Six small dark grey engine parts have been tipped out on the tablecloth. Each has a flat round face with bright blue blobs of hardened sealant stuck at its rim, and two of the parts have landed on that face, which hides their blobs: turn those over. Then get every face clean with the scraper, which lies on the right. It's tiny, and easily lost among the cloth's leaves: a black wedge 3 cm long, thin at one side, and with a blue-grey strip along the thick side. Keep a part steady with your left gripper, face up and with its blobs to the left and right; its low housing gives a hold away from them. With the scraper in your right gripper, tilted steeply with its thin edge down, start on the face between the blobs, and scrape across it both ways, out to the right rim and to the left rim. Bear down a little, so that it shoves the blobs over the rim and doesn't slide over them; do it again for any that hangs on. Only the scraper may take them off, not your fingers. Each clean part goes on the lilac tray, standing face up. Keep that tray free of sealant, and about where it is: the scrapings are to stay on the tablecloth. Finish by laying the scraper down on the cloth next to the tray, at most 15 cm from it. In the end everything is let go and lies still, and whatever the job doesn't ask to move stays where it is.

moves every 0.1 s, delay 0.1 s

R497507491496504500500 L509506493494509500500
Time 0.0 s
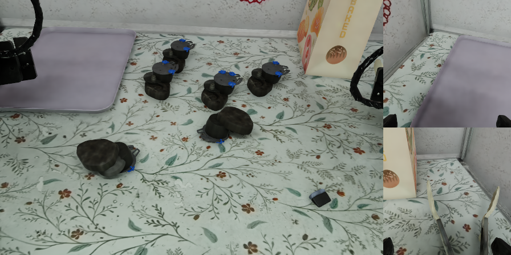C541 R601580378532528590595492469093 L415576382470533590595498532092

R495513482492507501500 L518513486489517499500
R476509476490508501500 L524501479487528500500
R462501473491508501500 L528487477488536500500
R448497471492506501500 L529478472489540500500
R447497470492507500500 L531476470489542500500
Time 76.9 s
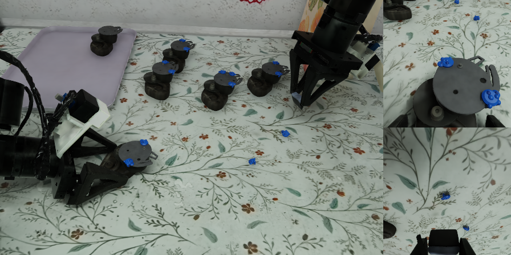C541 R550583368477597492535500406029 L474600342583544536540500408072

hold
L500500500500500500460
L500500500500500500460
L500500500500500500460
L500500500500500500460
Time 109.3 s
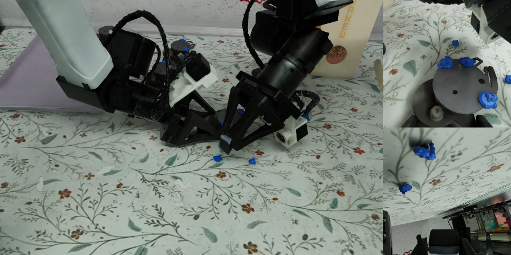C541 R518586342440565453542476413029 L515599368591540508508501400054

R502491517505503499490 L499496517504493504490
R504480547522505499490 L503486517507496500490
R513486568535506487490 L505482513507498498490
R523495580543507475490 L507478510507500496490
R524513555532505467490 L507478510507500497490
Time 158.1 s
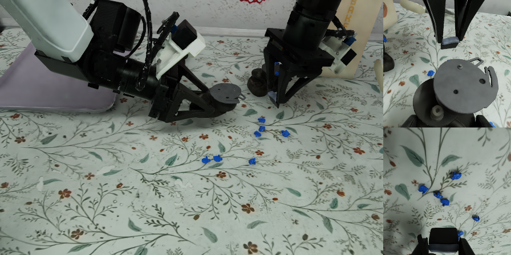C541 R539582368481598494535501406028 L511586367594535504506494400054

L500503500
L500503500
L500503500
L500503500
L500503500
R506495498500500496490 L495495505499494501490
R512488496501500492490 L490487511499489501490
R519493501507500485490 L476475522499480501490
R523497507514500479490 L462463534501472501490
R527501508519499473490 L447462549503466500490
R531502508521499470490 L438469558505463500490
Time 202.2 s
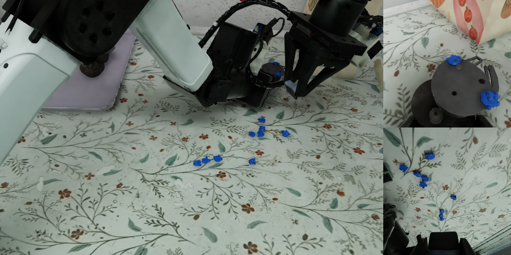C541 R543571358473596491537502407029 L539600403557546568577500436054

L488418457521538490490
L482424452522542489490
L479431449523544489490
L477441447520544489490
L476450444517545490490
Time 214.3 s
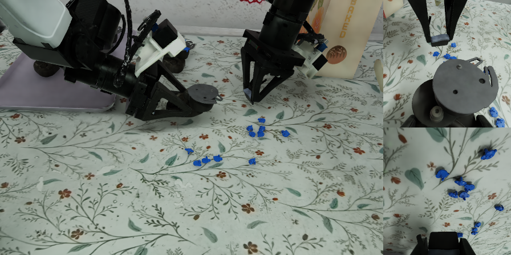C541 R530585376474596487533497406029 L498586368590543511516491402054

R498492508502499502490 L443496536501462502490
R500499498 L443496537502461502490
R501502496 L442496537502461502490
R500501497 L441495537503460503490
R500501497 L439493537504459503490
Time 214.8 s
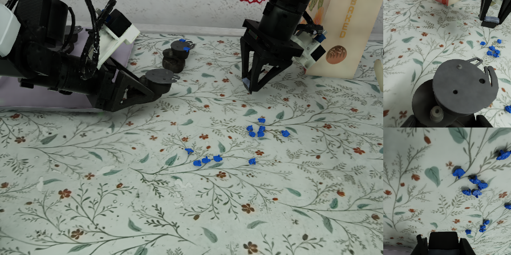C541 R529583378472596490534500406029 L478586376577547543555486417054

R500501498 L436491538505458504490
L434489539506457504490
L431482544508456504490
L429476547511455504490
L433486542511455505490
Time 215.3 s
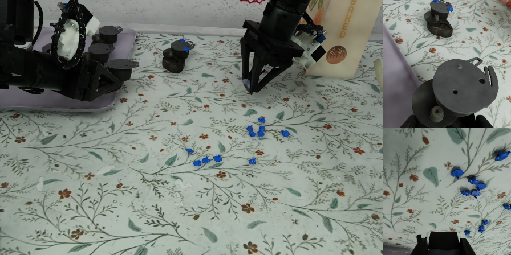C541 R529583378473596489534499406029 L459587385552553567584485448054

L438496537510456505490
L455506530511463505490
L469518522511470505490
L477516516510478505490
L483505513510485505490
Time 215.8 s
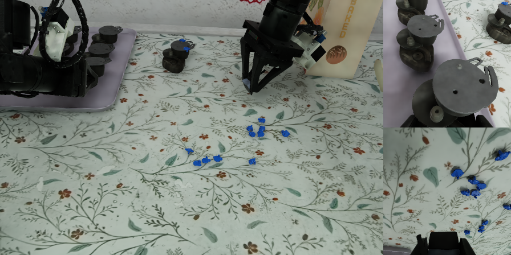C541 R529583378473596489534499406029 L449595389528558577596487476054

L483487518514488504490
L481479522516488505490
L481480521515488505490
L481482520514488505490
L481482519514488505490
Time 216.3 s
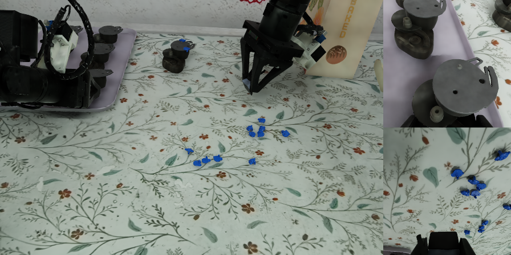C541 R530583378473596489534499406029 L449597389527558577596486476054

L482482519514489505490
L484482517513490504490
L487482515513492504490
L489481513512493503490
L492482512511495503490
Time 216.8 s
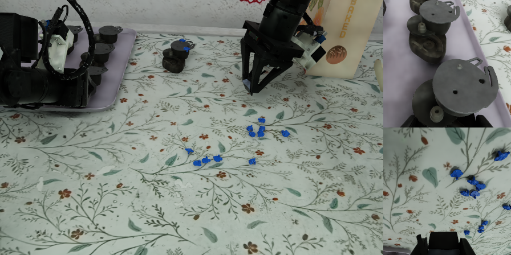C541 R530583378473596489534499406029 L446596391520555581598490483054

L495484510509497502490
L498486508507499501490
L500488507506500500490
L501488506506501500490
L501488506506501500490
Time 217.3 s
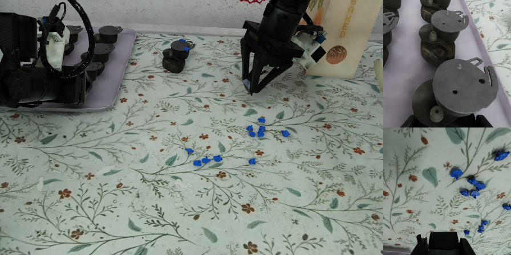C541 R530583378473596489534499406029 L445595392517553583599493485054

L501488506506501500490
L502489506506501500490
L501488506506500500490
L501488506506500500490
L501488506506500500490
L501488506506500500490
L500489506506500500490
L500489506506500500490
L500493506506500500490
L500498506506500500490
L500506506506500500490
L500513505505500500490
L499517501502500500490
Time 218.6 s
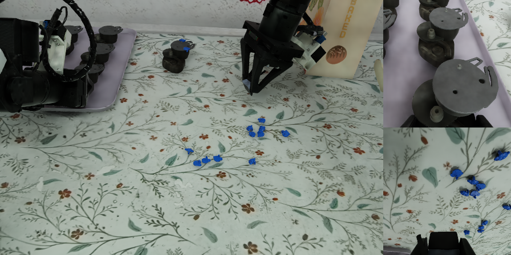C541 R530583378473596489534499406029 L445597392517552584599493485054

L499521497499500500490
L498529488492499500490
L498538480486499500490
L498537479485499500520
L498537479485499500520
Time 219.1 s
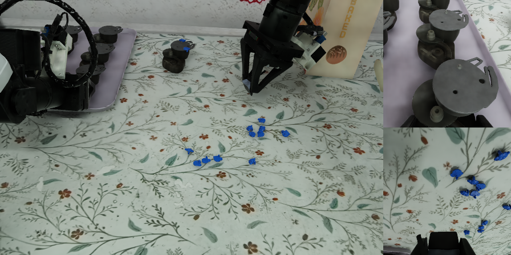C541 R530583378473596489534499406029 L445598393517548586599493484055

L498537479485499500518
L498544476481499500500
L498549474479499500500
L498550473478499500500
L498540470479500500500
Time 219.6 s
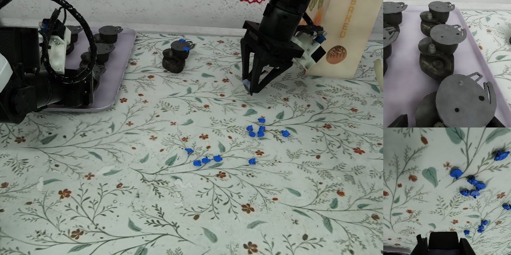C541 R530583378473596489534499406029 L445596395517544588599494484073

L498529467481501500500
L498514463482499501500
L499498462485498501500
L504487473488497501500
L508486482489496502500
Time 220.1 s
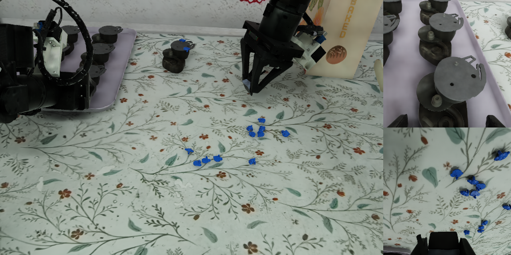C541 R530583378473596489534499406029 L445590388517546587599493485073

L519493493488497503500
L525496501488496503500
L534505513488496504500
L539515519486495506500
L544517527487495506500
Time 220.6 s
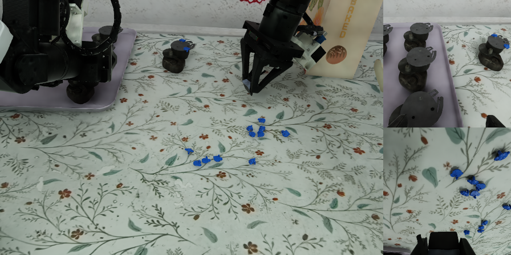C541 R530583378473596489534499406029 L459579393518543588598494483073

L545519529487495507500
L542516529490495507500
L539515529492495507500
L532520526495495506500
L526525524498496504500
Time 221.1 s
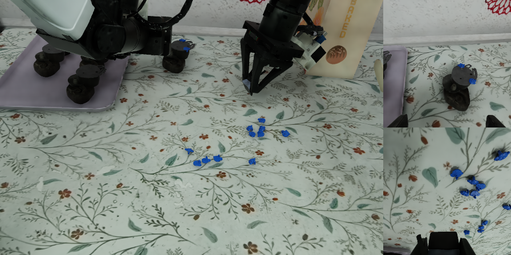C541 R530583378473596489534499406029 L486574412520539590598495481073

L515540515497497506500
L508546511497497506500
L500544502495497506500
L495538497494497505500
L494524496494498505500
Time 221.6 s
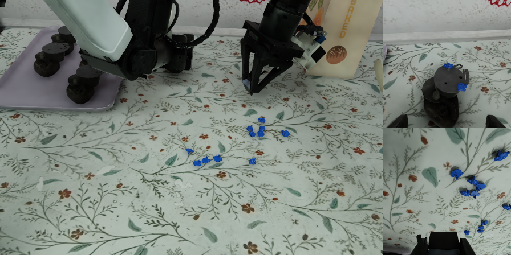C541 R530583378473596489534499406029 L491587416518538591598496482073

L493519495494498505500
L493521494493498506500
L493523493492498506500
L492524493491498506500
L492526492491498507500
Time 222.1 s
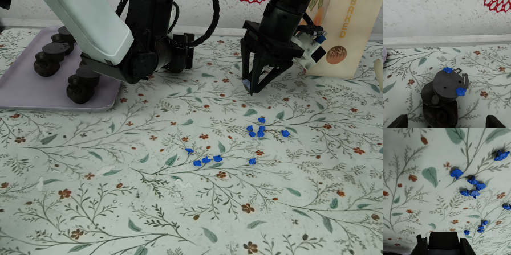C541 R530583378473596489534499406029 L492585417519535592598495482073

L493526492490499507500
L494524492491499506500
L495520493492500505500
L496515494494500504500
L498511495495500503500
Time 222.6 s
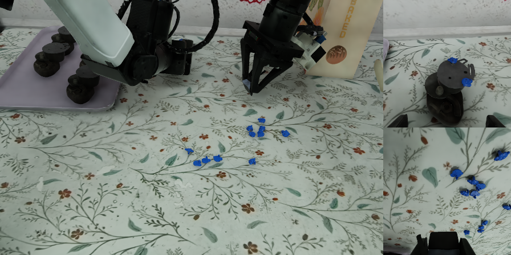C541 R530583378473596489534499406029 L490590415516540590599498484073

L499506497497500502500
L500502499
hold
L501498501
L501498501
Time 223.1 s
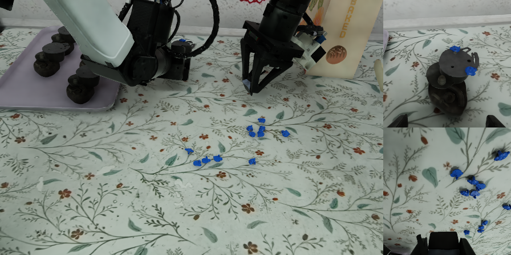C541 R530583378473596489534499406029 L490592414515544589599500484073

L501497501
L501498501
L501498501
L501498501
L501498501
L500498501
L502500506
L503502510501501499500
L504510518500501500500
L505515524499502500500
L506517527
L504519527498501500500
L499510523500499499500
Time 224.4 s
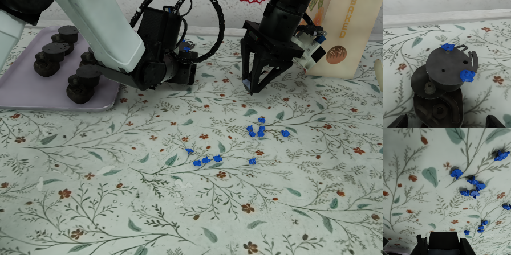C541 R530583378473596489534499406029 L493599420516545588598500482073

L496500520502498499500
L495495513502498498500
L496493509
L495494507
L495495507
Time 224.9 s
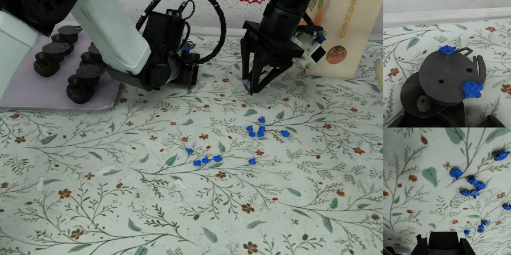C541 R530583378473596489534499406029 L494601424515544588599500483073

L495495507
L495495507
L495495506
L497498504
hold
hold
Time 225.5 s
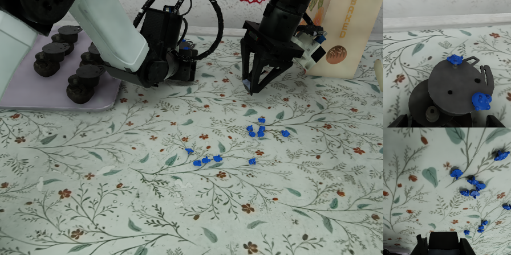C541 R530583378473596489534499406029 L493600426514543589599500484073

hold
hold
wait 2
L501500499500501500460
L501500499500501500460
L501500499500501500460
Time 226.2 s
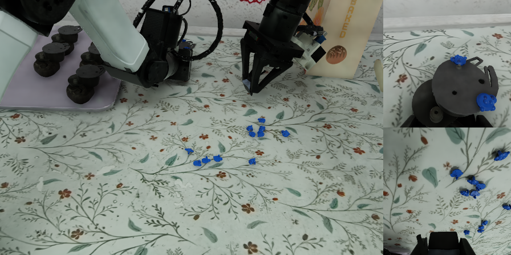C541 R530583378473596489534499406029 L492600427513543589599500486054

L502500499500502500460
L502500499500501500460
L503473507508500497490
L504446515516499495490
L505443513514500495490
L506440511512501496490
L511433501512508496490
L516426491512516496490
L523419477516526496490
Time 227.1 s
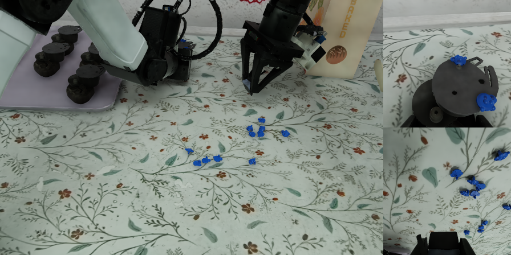C541 R530583378473596489534499406029 L492600425517546587598500481054

L529412469522533495490
L532414464525537494490
L535415462526540493490
L535417460527542493490
L535420458527543492490
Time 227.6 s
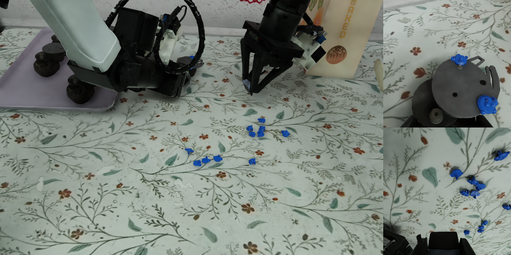C541 R530583378473596489534499406029 L496599404548552571584498445054

L533427455524544492490
L531433452521544492490
L530435451521544492490
L529438449520544491490
L528439448520545489490
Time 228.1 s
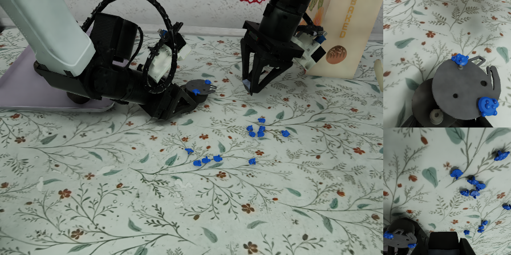C541 R530583378473596489534499406029 L500599383574553541552493415054

L526442446519546488490
L523452464519543486490
L520463481519541485490
R489493497500501507490 L515471497519530485490
R478486494500502515490 L509478505519520485490
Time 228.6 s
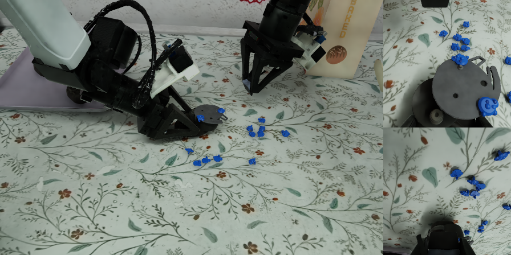C541 R529584378472595489534499406029 L505599369586550508513494401054

R466481485497501524490 L504482499515513486490
R457473479496500530490 L502487497512509488490
R456472479497500530490 L502490496510507490490
R458476481498499528490 L501494496508506492490
R465493484498499521490 L499500495503503497490
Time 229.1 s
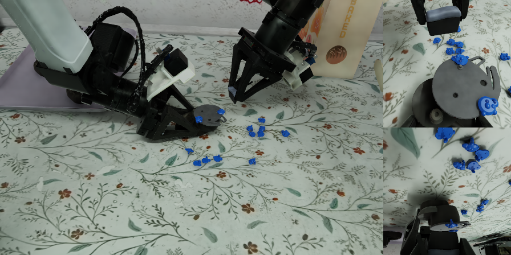C541 R521584371451585482532498405029 L505599369590543505506500400054

R471506486498499515490 L497506495499501500490
R481505490500499509490 L496509495498500502490
R487501494501498505490 L496512493497500503490
R491496498502498503490 L496512493497500503490
R492495498502498503490 L496511494497500503490
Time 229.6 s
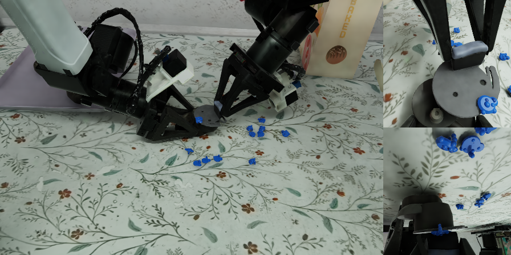C541 R516588366442579478532497405029 L505599369591542505505500400054

R492495497502498503490 L496511493497500503490
R493495498502498503490 L496511493497500503490
R493495497501498502490 L495511494497500503490
R493495497501498502490 L495511494497500503490
R494495497 L496511494497500503490
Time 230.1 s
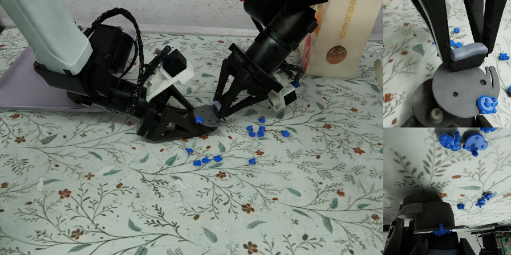C541 R515588366442579478533497406029 L505599369591542505505501400054

R495495499 L496511494496500503490
R497495500 L495510494496499503490
R499496501 L495510494495499503490
R499496501 L496510494495499502490
R499497501 L496509495495499502490
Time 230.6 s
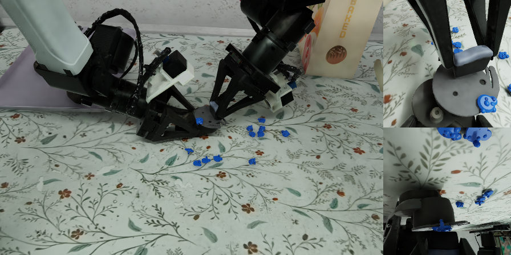C541 R514588365442578477534498406029 L505599369591542505504502400054

R499497501 L496509494495499502490
R500497501 L496509495495499502490
R500497501 L495509494495498502490
R500497501 L495509495494498502490
R500497501 L495509495494498502490
R500497501 L495509495494498502490
R500497501 L495509495494498502490
R500498501 L495509495494498502490
L495509495494498502490
